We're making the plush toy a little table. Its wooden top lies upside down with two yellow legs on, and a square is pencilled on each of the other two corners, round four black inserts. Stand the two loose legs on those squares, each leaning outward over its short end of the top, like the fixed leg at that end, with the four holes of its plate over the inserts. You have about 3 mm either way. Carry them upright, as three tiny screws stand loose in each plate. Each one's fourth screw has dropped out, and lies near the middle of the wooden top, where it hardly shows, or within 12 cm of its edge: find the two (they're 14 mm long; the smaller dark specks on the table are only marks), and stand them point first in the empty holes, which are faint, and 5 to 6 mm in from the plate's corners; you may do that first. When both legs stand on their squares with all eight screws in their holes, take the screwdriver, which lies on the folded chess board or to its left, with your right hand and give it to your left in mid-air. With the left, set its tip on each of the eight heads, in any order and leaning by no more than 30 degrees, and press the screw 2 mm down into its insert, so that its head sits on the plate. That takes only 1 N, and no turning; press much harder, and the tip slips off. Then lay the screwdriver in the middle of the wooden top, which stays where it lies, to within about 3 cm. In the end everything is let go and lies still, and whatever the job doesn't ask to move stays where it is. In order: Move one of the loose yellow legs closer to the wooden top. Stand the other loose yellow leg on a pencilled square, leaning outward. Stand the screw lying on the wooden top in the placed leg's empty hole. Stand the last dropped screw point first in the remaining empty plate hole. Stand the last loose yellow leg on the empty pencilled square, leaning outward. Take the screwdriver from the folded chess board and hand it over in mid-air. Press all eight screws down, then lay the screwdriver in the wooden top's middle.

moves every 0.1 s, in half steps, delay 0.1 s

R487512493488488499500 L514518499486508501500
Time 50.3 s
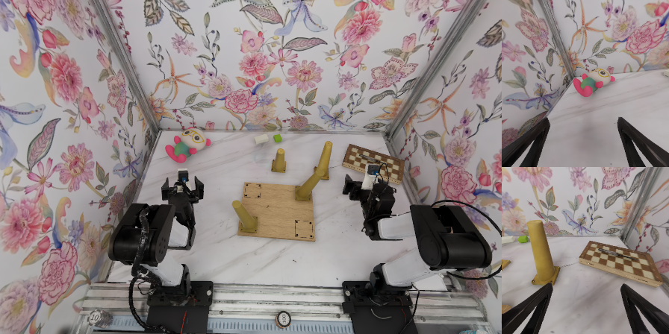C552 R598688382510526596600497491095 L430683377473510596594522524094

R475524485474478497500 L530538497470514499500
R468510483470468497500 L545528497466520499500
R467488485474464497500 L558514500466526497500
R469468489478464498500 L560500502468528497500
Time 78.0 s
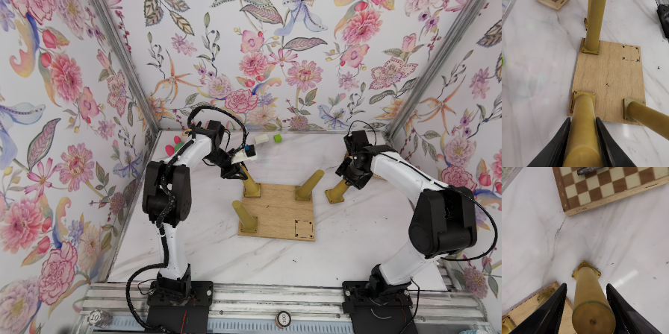C552 R586688379513593535576514436055 L489684381567575499505495400034

L502510504
L502510504
L500510502
L500510502
L500510502
L500510502
L502510502
L500510502
L500508502
L500508502
L500508502
L500506502
L500506502
L502506502
L502506502
L500500500
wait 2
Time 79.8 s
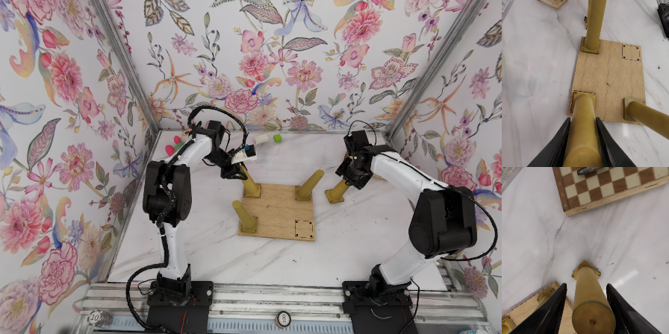C552 R586688379513593535576514436055 L489684381566575499505494400034

hold
L500500500500500500522
L500500500500500500522
L500498500500500500514
L500492500
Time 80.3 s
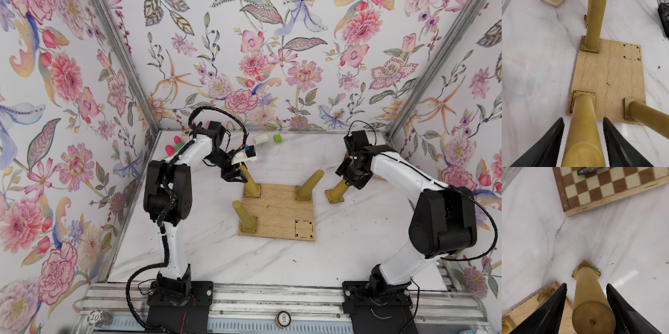C552 R586688379513593535576514436055 L489685381566575498505493400055

L500490500
L500490500
L500490500
L500492500
L502492500
L502492500
L500492500
L500492500
L500492500
L500492500
L500492500
L500494500
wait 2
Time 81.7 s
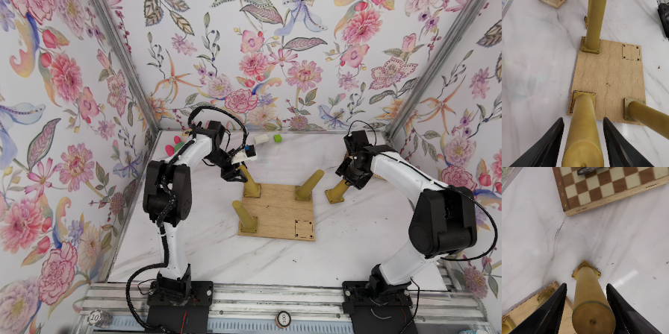C552 R586688379513593535576514436055 L489684381566575499505494400055

hold
hold
R502478482494500499521 L491490493498502500522
R504458464488500499521 L483480486496502502522
R504434462490500499512 L477468488496502502512
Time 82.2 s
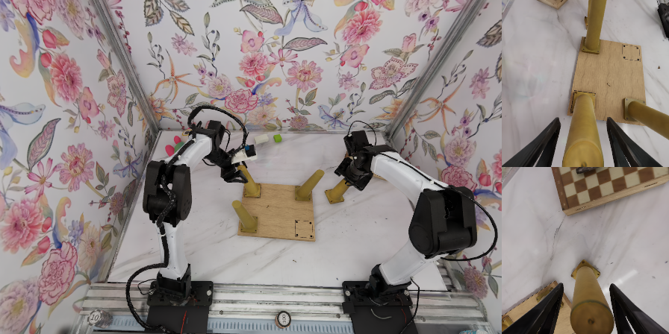C552 R586688376513594531576511436075 L489683381566575499505494400076

R501408470 L471462489
R496398476504502502500 L469462493
R491396475504504504500 L469466491
R467412470503504508500 L471468489
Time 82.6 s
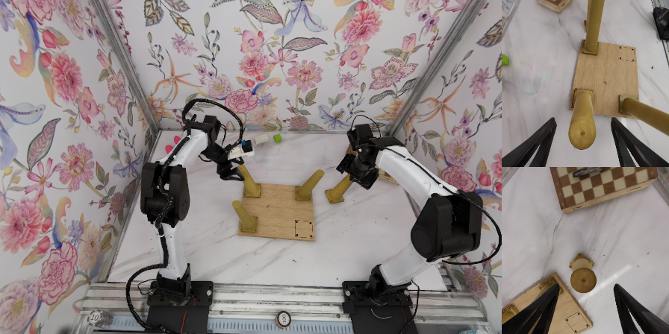C552 R586679374513595530576510435076 L486678381566575499505494400076

R445424466501502514500 L471468489
R449446469501502512500 L477476490
R441450470499502514500 L481480492
R432452473498502516500 L483484492
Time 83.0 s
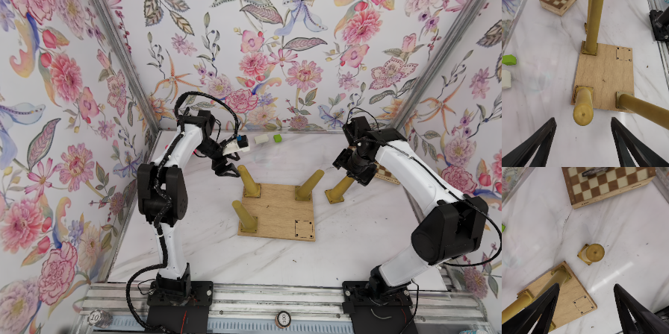C552 R578670370510595529575512435076 L482672381565576499505494400076

R422450476498502518500 L480482496496500498500
R414464479496500516500 L480488500494496497500
R411484483493500513500 L481494504494492497500
R411498485489498511500 L485494507494490497500
